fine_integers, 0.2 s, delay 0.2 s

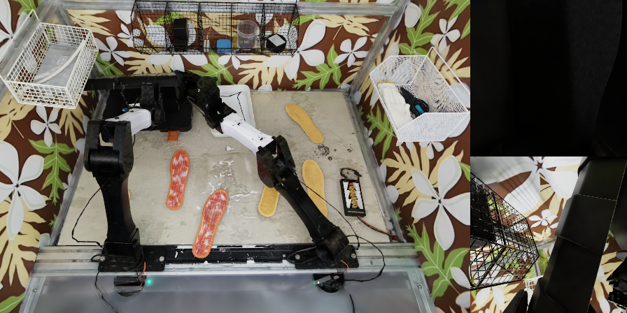R 578 189 220, 73 69 2, -27 31 -91, 40. L 579 299 70, 75 17 -64, 65 0 76, 66. Camera -147 8 871, 52 -3 -85, -2 -100 2
57787,18908,22011,-12707,9071,-3023,3976,57902,29897,6992,16847,18226,9475,6642

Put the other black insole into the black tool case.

57791,18903,22011,-12705,9075,-3023,3628,58821,30952,6934,16516,18295,9834,7773
